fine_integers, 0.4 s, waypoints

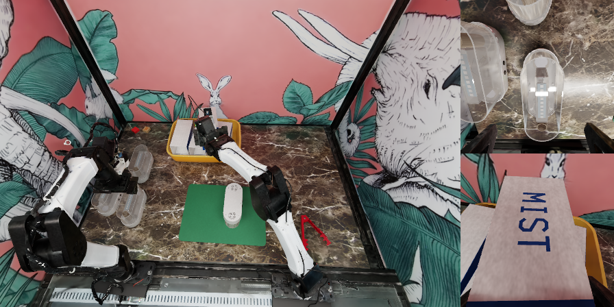R 539 65 169, 82 16 -55, 21 -98 3, 94. L 242 358 145, 8 2 -100, 5 -100 -2, 94. Camera -106 -73 878, 60 5 -80, 8 -100 0
53919,6463,16947,-26811,-3120,-14515,9443,24215,35812,14540,-31192,-822,-1238,9391

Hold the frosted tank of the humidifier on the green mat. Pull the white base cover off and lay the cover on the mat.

49453,5065,22732,-26100,-2204,-15517,9480,24079,35707,14599,-31181,-991,-1244,9470
